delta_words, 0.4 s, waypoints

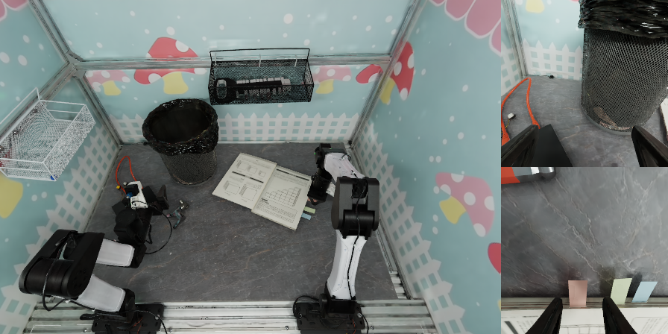R 260 837 515, -1 100 -3, -40 -3 -92, 38. L -356 738 487, -3 7 100, 99 -10 4, 93. Camera 882, 0 78 63, 100 0 0

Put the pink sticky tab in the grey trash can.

R down 25 away 4 tipaway 1 close 1 L right 0 open 1
